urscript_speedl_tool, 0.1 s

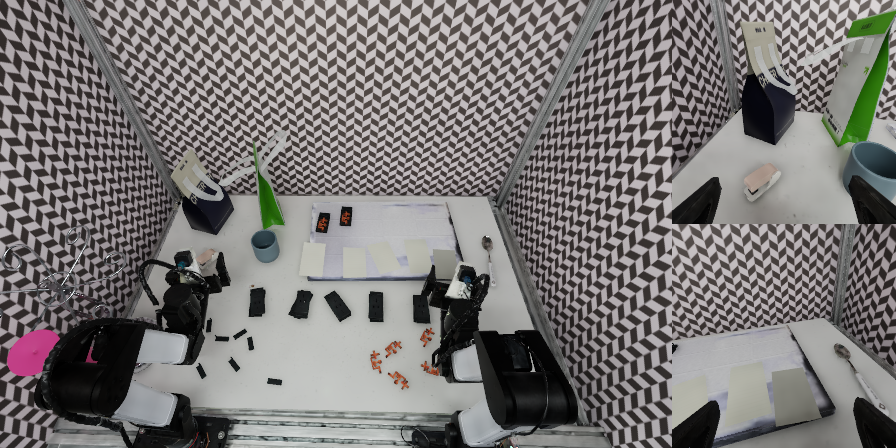R 284 752 453, 22 10 97, 97 4 -23, 94. L -363 736 494, -14 7 99, 99 -3 14, 94. Camera 881, -1 77 64, 100 2 0

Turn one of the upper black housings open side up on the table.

speedl(in_tool([0.001, -0.017, -0.013, 0.09, -0.11, 0.07]), a=5) # right
rq_move(0) # right
speedl(in_tool([-0.003, 0.019, -0.010, 0.00, -0.17, 0.00]), a=5) # left
rq_move(90) # left
